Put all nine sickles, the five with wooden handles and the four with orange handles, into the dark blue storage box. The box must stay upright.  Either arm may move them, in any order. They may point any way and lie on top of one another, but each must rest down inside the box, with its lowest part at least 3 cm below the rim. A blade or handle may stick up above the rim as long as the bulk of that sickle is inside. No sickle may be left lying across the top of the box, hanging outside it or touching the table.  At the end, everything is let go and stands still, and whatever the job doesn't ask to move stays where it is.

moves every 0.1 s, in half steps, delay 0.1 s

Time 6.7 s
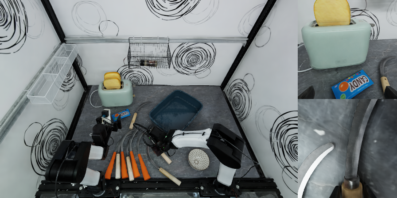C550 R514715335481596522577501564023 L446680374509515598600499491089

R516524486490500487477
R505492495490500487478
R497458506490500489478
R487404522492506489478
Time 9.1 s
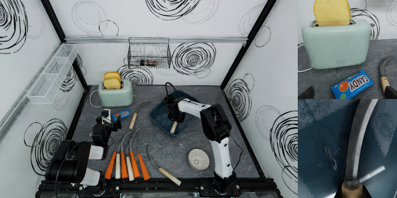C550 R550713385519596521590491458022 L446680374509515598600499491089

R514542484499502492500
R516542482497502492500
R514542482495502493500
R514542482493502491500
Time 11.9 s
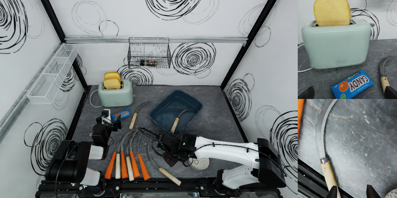C550 R527694308485598517568498573039 L446680374509515598600499491089

R481584448497468505500
R486580490499486504500
R486570500501492504500
R482548501501494508500
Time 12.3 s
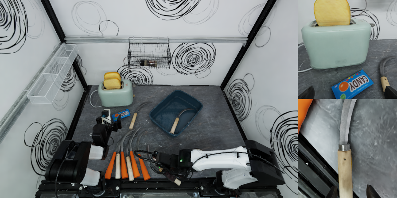C550 R527706302485598512558499581039 L446680374509515598600499491089

R484536502501496508500
R488528500501496506500
R492524499
R496520501
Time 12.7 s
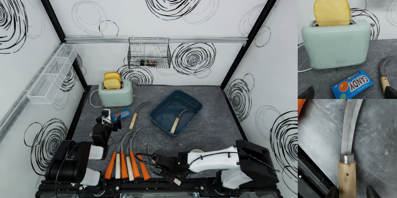C550 R525713302482597513558500582039 L446680374509515598600499491089

R500518500
R502518500
R506518497
R510520497
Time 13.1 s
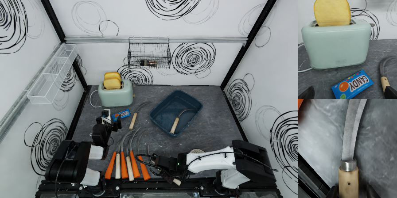C550 R524714302480597513557501582039 L446680374509515598600499491089

R516524496
R518524496499498494500
R519524493499498492500
R521524493499498490500
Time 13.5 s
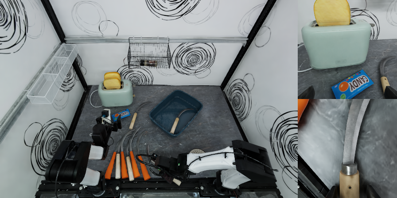C550 R523714302478596514557501582039 L446680374509515598600499491089

R523524493497498490500
R525524492496498488500
R525524492496498488500
R525524492496498488500
R525524492496498488500
R523524493496498488483
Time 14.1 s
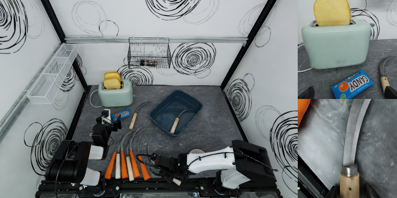C550 R523714303477596515558501582039 L446680374509515598600499491089

R519524493496498488483
R515524492496498488469
R515524492496498488477
R518490498494498487480
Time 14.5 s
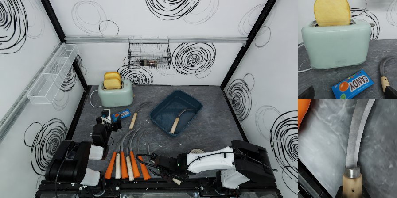C550 R522714303477596516558501582021 L446680374509515598600499491089

R521458503494498487480
R524404511494506489480
R523358521497514492490
R528346557499532496490
